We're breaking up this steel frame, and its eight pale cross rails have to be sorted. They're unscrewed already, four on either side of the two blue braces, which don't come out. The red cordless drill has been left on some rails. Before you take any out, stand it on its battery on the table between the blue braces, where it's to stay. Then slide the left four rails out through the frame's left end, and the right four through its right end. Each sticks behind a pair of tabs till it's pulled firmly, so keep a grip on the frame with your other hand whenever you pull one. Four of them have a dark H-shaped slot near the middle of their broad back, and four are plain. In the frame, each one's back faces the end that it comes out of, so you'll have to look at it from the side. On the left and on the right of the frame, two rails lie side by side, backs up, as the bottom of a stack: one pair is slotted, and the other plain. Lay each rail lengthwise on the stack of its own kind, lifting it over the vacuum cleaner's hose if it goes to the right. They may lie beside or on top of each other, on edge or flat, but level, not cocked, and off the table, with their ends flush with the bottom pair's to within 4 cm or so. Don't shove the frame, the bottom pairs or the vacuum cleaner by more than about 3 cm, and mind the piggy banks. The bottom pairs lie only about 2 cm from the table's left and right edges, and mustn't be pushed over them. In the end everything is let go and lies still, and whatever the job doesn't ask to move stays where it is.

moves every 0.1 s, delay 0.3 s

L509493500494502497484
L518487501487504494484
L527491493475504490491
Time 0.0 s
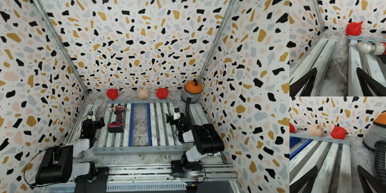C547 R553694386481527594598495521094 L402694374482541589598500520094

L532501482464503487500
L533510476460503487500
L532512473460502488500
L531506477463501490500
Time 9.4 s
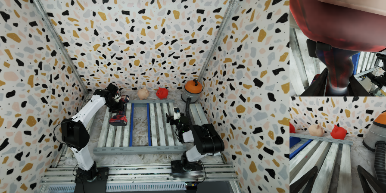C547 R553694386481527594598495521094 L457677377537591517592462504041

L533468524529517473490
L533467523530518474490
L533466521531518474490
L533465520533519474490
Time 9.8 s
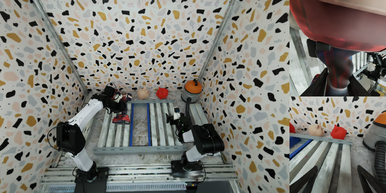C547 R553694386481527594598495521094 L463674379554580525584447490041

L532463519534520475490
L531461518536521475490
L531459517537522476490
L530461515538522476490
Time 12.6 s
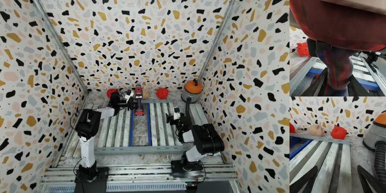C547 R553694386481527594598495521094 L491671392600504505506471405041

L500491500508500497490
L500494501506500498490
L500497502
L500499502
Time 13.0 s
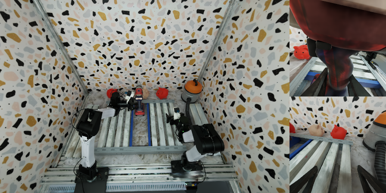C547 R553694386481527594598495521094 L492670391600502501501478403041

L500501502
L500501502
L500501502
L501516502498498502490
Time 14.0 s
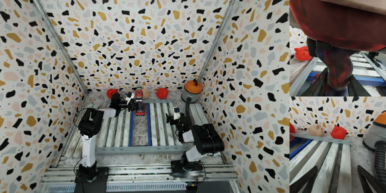C547 R553694386481527594598495521094 L493675391600502500501483401041

L499529495
L499525495
L499522495499500501490
L498518494
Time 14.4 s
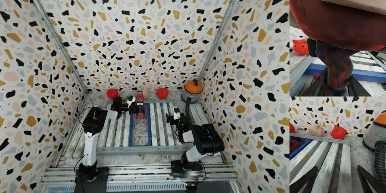C547 R553694386481527594598495521094 L493686392600503501502481402041

L498514494
L498511494
L498509494
L498509494
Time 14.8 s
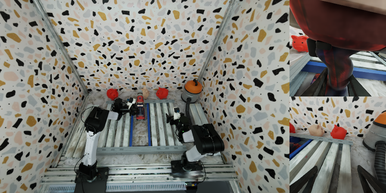C547 R553694386481527594598495521094 L493691393600504502502481402041

L498509494
L498509494
L499508495
L499505497
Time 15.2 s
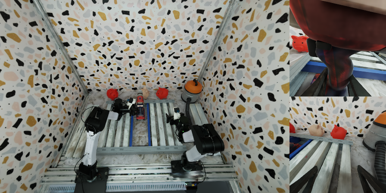C547 R553694386481527594598495521094 L493691392600504502502482402041

L500502499
hold
hold
L500505499
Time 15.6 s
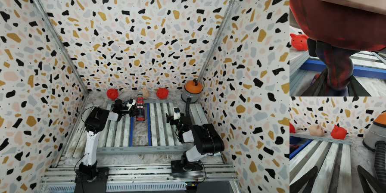C547 R553694386481527594598495521094 L493693391600504502502481402041

L500509499
L500511500
L500513500
L500512500496500501490
L500512501496499501490
L500512501495499501490
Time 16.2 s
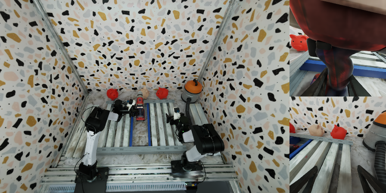C547 R553694386481527594598495521094 L493693391600503501502483401041

L500512501495499501490
L500512501495499501490
L500512501495499502490
L500512501495499502490
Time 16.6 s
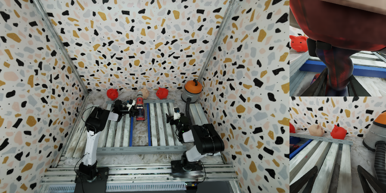C547 R553694386481527594598495521094 L493693391600503501501484401041

L500512501495499502490
L500511500495499502490
L500511500495499502490
L500511500495499502490
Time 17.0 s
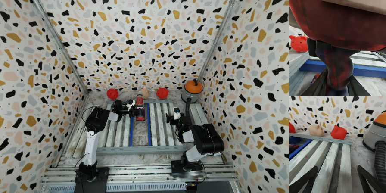C547 R553694386481527594598495521094 L492693391600503501501484401041

R500500500500500500460 L497502502496499500540
R500500500500500500460 L494493504496500499540
R500500500500500500460 L495493504497500499540
R500500500500500500473 L497490502499500499515
R500500500500500500483 L498491500500501499511
L499493498500502500505
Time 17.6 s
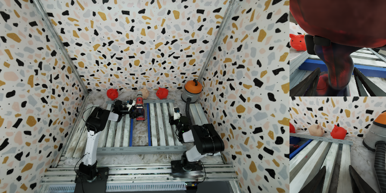C547 R553694386481527594598495521050 L492694391600503501501482402080

L484490497
L470487495499503500500
L456487495497502501500
L447486496495499502500
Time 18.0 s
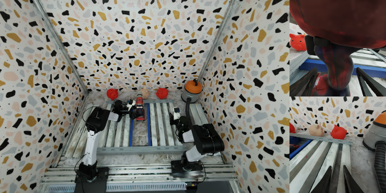C547 R553694386481527594598495521029 L492694391600503501501482402093

L443487492490494506500
L447489484487491509500
L454490477484489511500
L459491476483487512500
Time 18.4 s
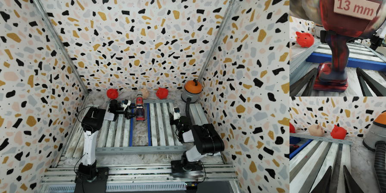C547 R553694386481527594598495521029 L481695391600505503504480402093

L462496476482485513500
L463499476481484514500
L463500476481483514500
L463499477481483513500
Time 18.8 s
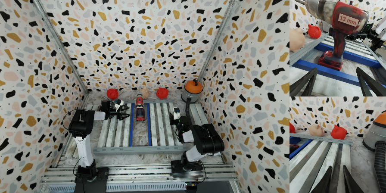C547 R553694386481527594598495521029 L466692387598517514518470406093

R503510498495502500500 L463499476481483513500
R506520496491504500500 L463499476481483513500
R500527485481507498500 L463500475481483513500
R493530475473510497500 L464500474481483513500
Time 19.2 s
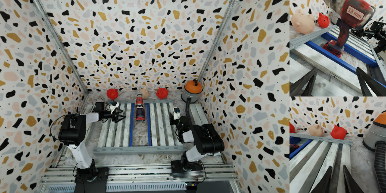C547 R553694386481527594598495521029 L456693382591533526538459417093

R484519468472511497500 L464500473481483513500
R482509467473512497500 L464501472480482512500
R484509464472513496500 L464501472480482512500
R485511461470514495500 L464501471479481512500
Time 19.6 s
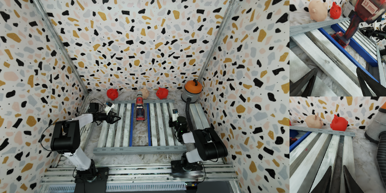C547 R550699382484541590598497519029 L445694377580550533557455431093

R484510460469513495500 L464501471479481511500
R483506460470513495500 L464498471480480511500
R482503460471513496500 L463496473481480512500
R480504459471513495500 L463493474482480512500
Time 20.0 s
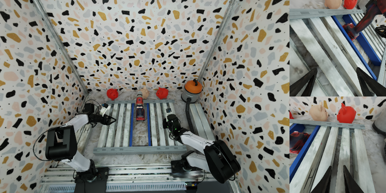C547 R538696373487560579599500516029 L434695372566566536573455448093

R477506461471512496500 L462491476483479512500
R474505463472510497500 L462491475484479512500
R469508469474509499500 L463491475484480512500
R461512472475506502500 L464491475485481511500
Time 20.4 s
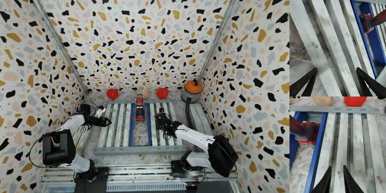C547 R525694364491578562599503512029 L424697366550580532586459469093

R463517480479504503500 L469490479488483509500
R467519487483502504500 L473489481491485507500
R480516492489502503500 L482488486494488504500
R488512495493501501500 L488487491497490502500
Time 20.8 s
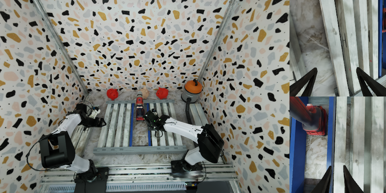C547 R511695357492590543600505506029 L413697361534590527594468488093

R493505497496501501500 L494487493499493501500
R495501498 L496488494500494500500
R496499499 L497488494501494499500
R497499499 L498487495501494499500
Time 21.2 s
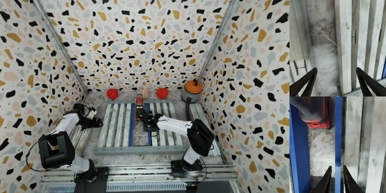C547 R505701355491594533600508504029 L408697358527593523596473497093

R497499500 L498488495501495499500
R498499500 L499489496501496499500
L500494497500497499500
L501497499
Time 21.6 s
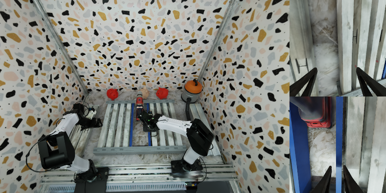C547 R505701355490594532600509504029 L407697358526594524596474499093

R501501497
R502501498
hold
hold
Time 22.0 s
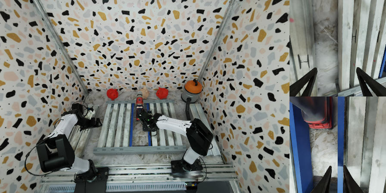C547 R504700356490594532599510504029 L407695357525594525596473502093

hold
hold
hold
L513503503500501507460
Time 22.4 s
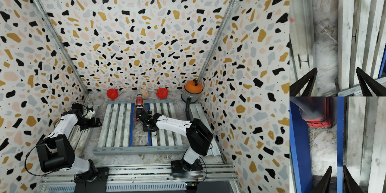C547 R504701355491595531600509504029 L407694357525594525596473503093

L526507505500501515460
L533513507500500520477
L529519507501497522500
L510529508500493518500
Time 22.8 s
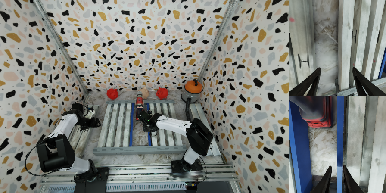C547 R504701355491595531600509504029 L409694357523594524597476502064

L498536510501492514500
R500504499499499498500 L490542510500493509500
R501509499498499497500 L491545509500495506500
R502514498497500496500 L494538510501497504500
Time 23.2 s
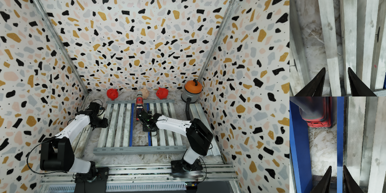C547 R504701355491595531600509504029 L421698359509597524600491497053

R503516498497500495500 L495533510502498504500
R502519497496500496500 L496524508502499503500
R502521497495500496500 L496520505501499503500
R501515497497500497500 L497515502
